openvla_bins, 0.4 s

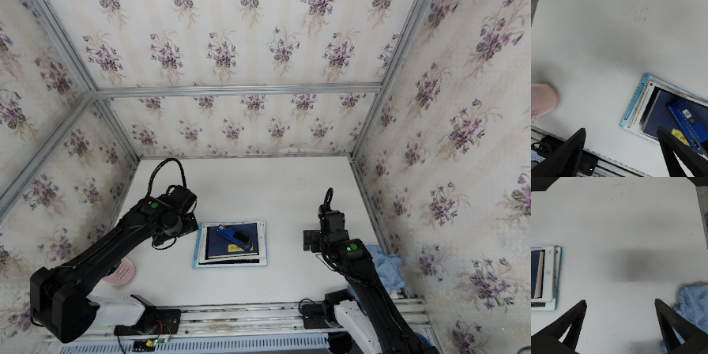R 192 212 815, -2 10 100, 100 -2 3, 89. L -304 189 804, -18 38 90, 89 -33 32, 89. Camera 894, 1 -63 -77

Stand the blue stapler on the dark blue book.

128 128 128 128 128 128 251 128 128 128 129 128 128 251
